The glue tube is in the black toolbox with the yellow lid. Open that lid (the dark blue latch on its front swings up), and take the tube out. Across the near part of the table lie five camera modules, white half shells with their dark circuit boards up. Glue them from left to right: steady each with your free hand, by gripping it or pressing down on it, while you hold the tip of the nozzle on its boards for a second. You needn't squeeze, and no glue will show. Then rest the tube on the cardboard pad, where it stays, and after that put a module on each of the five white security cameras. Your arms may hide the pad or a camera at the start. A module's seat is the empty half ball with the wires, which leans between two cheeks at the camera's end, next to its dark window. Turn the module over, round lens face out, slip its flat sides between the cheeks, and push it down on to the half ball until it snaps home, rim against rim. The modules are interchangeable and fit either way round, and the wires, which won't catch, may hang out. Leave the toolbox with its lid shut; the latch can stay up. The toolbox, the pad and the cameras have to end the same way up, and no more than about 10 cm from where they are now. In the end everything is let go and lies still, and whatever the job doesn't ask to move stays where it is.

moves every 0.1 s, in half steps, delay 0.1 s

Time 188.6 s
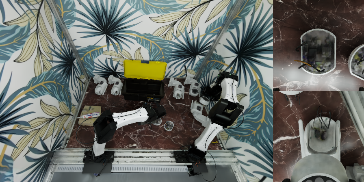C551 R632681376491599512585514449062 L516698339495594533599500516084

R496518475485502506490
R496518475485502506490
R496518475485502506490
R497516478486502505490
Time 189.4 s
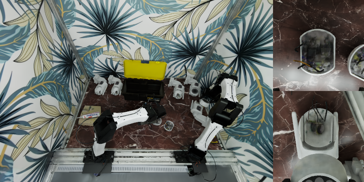C551 R632684373488599505584512448062 L516698339495594533599499516084

hold
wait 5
R510508523504500498490 L501518518501502498500
R522520544506500495490 L501534538
R529532559506500495490 L496552552
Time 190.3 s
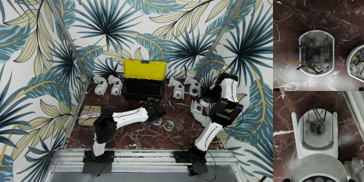C551 R633683374489599506584513448062 L517698341497594534599498516084

R531542566505500496490 L489570552499502502500
R531542568508500496490 L490580537498504503500
R532538574510500493490 L494578528498506503500
R529540569510500493490 L495574516498506503500
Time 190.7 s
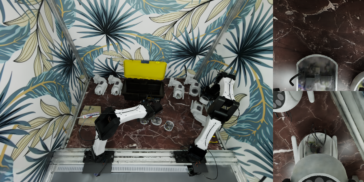C551 R638689383490599508584513448062 L515706349497594535598497519084

R525546564510500493490 L492576511496504505500
R515556546504500498490 L490558503495504506500
R509560534500500500490 L494540498496504505500
R502548527499498502490 L496524495
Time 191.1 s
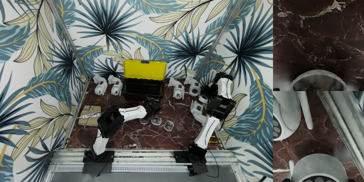C551 R642696391491599510584513447062 L514714352496594535598498518084

R496536519499498502490 L496520492
R490518507 L493520490496502505500
R484508495500496500490 L491520488496502505500
R478504483 L490518490496502505500
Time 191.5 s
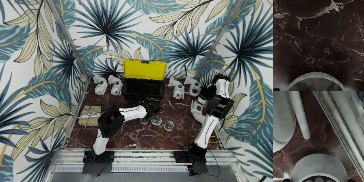C551 R642702392490599508584513447062 L514714352496594535598497518084

R476484479500496500490 L493514492
R474474478 L498508496
R476476479 L501504498
R478478486
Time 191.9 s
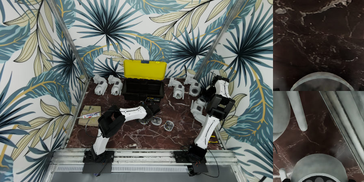C551 R640703388489599506584512447062 L513716351495594534599499517084

R481484488
R483490492503498500490
R482494491502498501490
R480498487
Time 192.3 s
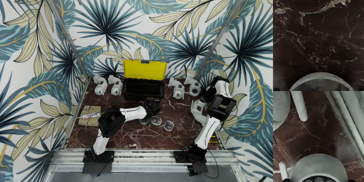C551 R639703386490599506584512447062 L513716351495594534599499517084

R478502483496498502490
R479502482495498504490
R479502484495498504490
R484500485
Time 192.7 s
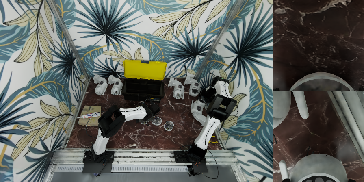C551 R638703386490599506584512447062 L513716351495594534599499517084

R484500485
R485500486
R485498486
R487498490
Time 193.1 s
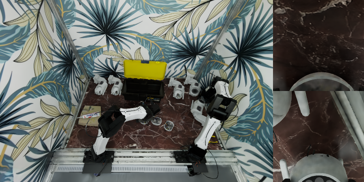C551 R637704385488599506584513447062 L513716351495594534599499517084

R495494496
R500490500
R500490500
R500492500
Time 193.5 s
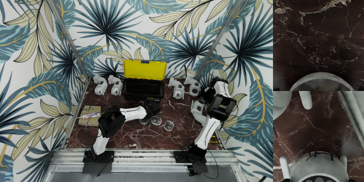C551 R636704384487599505584513447062 L513716351495594534599499517084

R500494500
hold
hold
R499500502500500500514 L500500500500500500465
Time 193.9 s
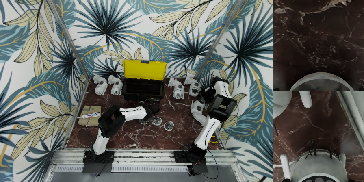C551 R636703384488599505584513447062 L513716351495594534599499517084

R499500502500500500511 L500500500500500500465
R500500503500500500508 L500500500500500500482
L498500499499500502489
R502500504 L498500499499500502489
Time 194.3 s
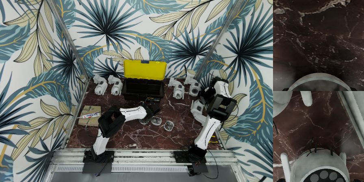C551 R636703383488599504584513447073 L514716351495594534599499517062

R502500504 L498500499499500502489
R502500504
R502500504
R500500497499500502500 L495500496498500503490
R496500492496498502500 L490502493496500505490
R504472498500500500500 L490474493
R512446507504500498500 L492446494499500502490
R507440498 L494428495
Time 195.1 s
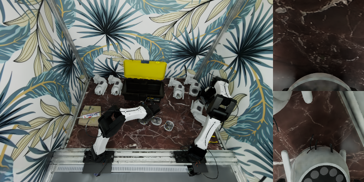C551 R636701384488599504584513447073 L512716351493594533599501517062

R496454479 L503412502504500495490
R487488468492500504500 L508416506506500492490
R490502473491500506500 L511422508507500490490
R493512482492500504500 L511434508507500490490
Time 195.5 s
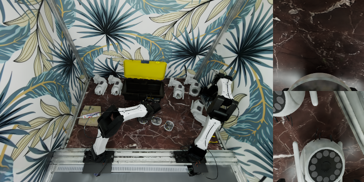C551 R636692384490599508584513448073 L511710350490595530598505517062

R495518486492500504500 L511440508507500490490
R498522489492500504500 L513442510508500489490
R500520487494500505500 L513446510508500489490
R498520489495500504500 L513450510508500489490
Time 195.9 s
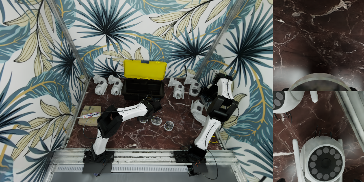C551 R636692383489599507584513448073 L511707350490595530598505517062

R498520489495500504500 L513454510508500489490
R500520490495500504500 L513454510508500489490
R502514494 L513456510510500487490
R502512497 L514456511510500487490
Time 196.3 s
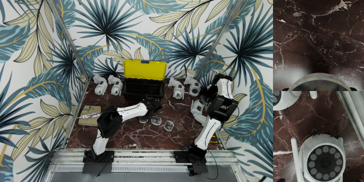C551 R635693382488599505584513447073 L511707350490595530598506517062

R502512497 L513460510508500489490
R502510497 L511472508506500492490
R504508498 L506490505
R504504501
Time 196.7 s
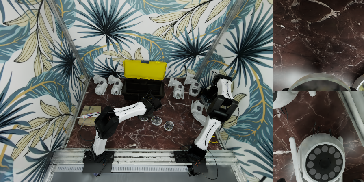C551 R635694382488599504584513447073 L513701351495594533599500517062

R502504501 L500506500
R500504503 L500504500
R499504502 L500504500
R499504502 L500504500
R499504502 L500504500
R499504502 L500504500
R499504502 L500504500
L500504500
L500504500
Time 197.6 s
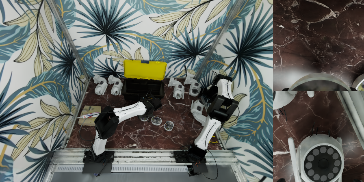C551 R636695382488599504584513447073 L513701351495594533599499517062

L500504500
L500504500
L500504500
L500504500
L500504500
L498504499
R502498501501500498460 L498504499
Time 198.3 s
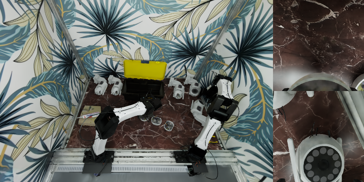C551 R636695382488599504584513447073 L513701351495594534599499517062

R504498505501500498460 L498504499
R504508511501500498460 L498504499
R504518515501500498467 L498504499
R502524514501500498476 L498504499
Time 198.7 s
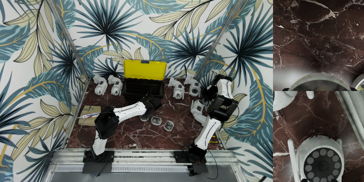C551 R636696382488599504584513447014 L513701352495594534599499517062

R502524511 L498504499
R498522506 L498504499
R494524498
R490524493
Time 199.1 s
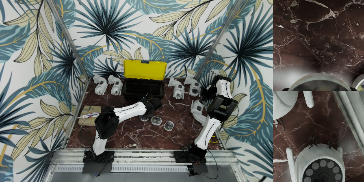C551 R637699384488599505584513447000 L513701351495594533599499517062

R488520489498500503500
R487518488495500504500
R484520481492500504500
R484520478489500504500
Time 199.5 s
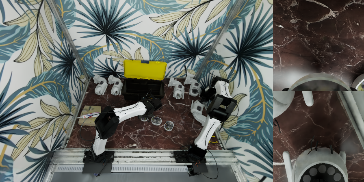C551 R636702384487599505584513448000 L513701351495594533599499517062

R485524474486500505500
R486526472486500505500
R486530469484500505500
R484532468484500505500
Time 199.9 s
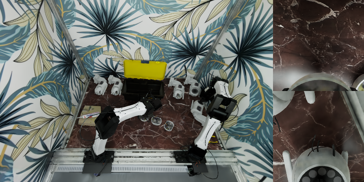C551 R635703383487599504584513448000 L513701351495594533599500517062

R482536467482500507500
R480540463480500507500
R479546462477500510500
R478550459476500509500
R478548459476500509500
R478548459476500509500
R478548459476500509500
R478548459477500510500
R478548459476500509500
R478548459476500509500
R478548459477500510500
R478548459477500510500
R480538463478500509534 L506490505501502488490
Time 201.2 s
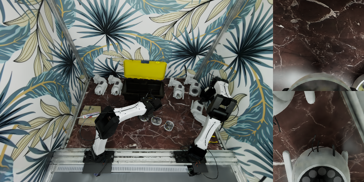C551 R635703383487599504584513448000 L513701351495594533599500517062

R485526466482500507534 L513478510502502477490
R487514470485502506523 L518466513505504466490
R488502476491502506500 L528444516506506455490
R490484483494502505500 L529430524509506444490
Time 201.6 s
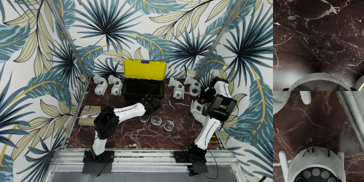C551 R636703383489599503584512448033 L513703351499594533599496516062

R496466489495502506500 L531430526510508440490
R494438501502500507500 L529436524509510437490
R495420514511500506500 L532438524508512436490
R489440504507500508500 L534444521508510449490
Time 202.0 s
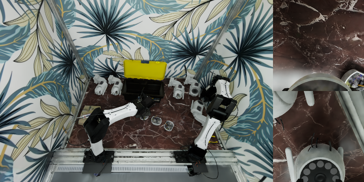C551 R636697385489599505585512448034 L513698353519592535595474516062

R467454490505498514500 L539438522511512446490
R448464479503498522500 L539434522510512443490
R432460474507496528500 L532430521511512436490
R422446471513496530500 L531420528513512432490
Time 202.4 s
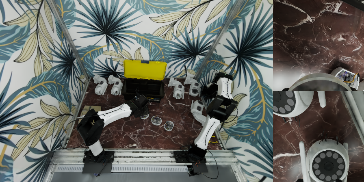C551 R634692385484598508584518449034 L514697355537586534589457514062

R418432473518496529500 L537414528515514429490
R417428478521496528500 L541410526515514429490
R414434481521494528500 L539412524515514429490
R413444483520494530500 L536414525515514429490
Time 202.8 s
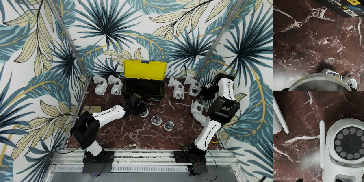C551 R624686381471595513581531451034 L514694358556575535576437513062

R415448484522496531500 L534410525517514428490
R416448485522496531500 L534402525518514426490
R415448487523496532500 L532392524521514426490
R415446487523496532500 L530386523523514425490
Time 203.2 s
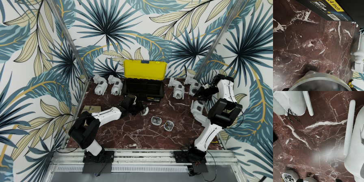C551 R613681378458589518577545455034 L514692361573559535558420513062

R412450484523496532500 L527388520523514425490
R412450484523498532500 L524392518522516427490
R412452484524498535500 L519398514523516430490
R414452485524498535500 L516400512523516430490
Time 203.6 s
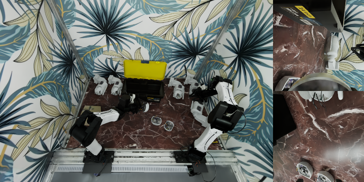C551 R601677375446581523571558460034 L516686364586535537534406510062

R415454487524498535500 L512414511521514436490
R415456487524498535500 L507428510519514442490
R415456487524498535500 L505432504520512457490
R415456487525498536500 L504430495520512470490
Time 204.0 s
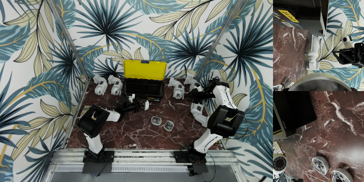C551 R590675372435571527562571466034 L517684368592515537511401511062

R417458488525498536500 L504426491522512477490
R417458488524498538500 L502436491520510483490
R418458489524498538500 L502444491518510486490
R420460490527498538500 L502452491516510489490
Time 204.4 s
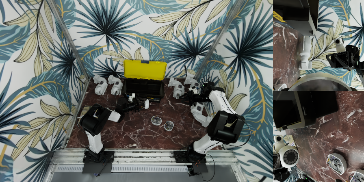C551 R578673368425558531551581472034 L517681368593507536505400508062

R420460490527498538500 L500458493514508491490
R422460491527498538500 L500464497513504492490
R423458493530498537500 L500470500509502494490
R425458494530496537500 L500478500508500496490
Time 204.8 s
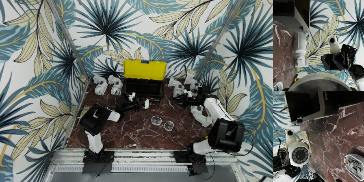C551 R565672365417544534539590479034 L517678367594503533501400504062

R426460492530496537500 L499484502
R426460495530496537500 L500488503
R427464491530496537500 L500494503
R429464492532496537500
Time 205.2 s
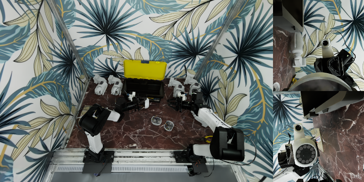C551 R553674362411528535524596484034 L517676367594500533500400502062

R431458489535498536500
R438454489536498535500
R456452495534502528500
R468458496526502522500 L500504503
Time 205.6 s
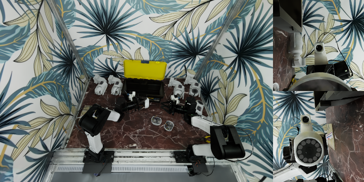C551 R542677358407513534510599491034 L517675367594500533500400501062

R476462495522502517500 L499504502
R480476490518500513500 L499504502
R484490488512500511500
R487492488510500510500
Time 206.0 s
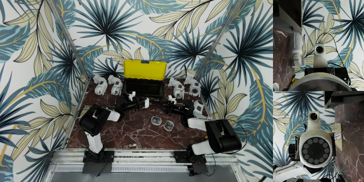C551 R538675358406504533503600496034 L517675367594500533500400501062

R488488489510500507500
R488488489510500507500
R490490487510500507500
R490496487508500506500
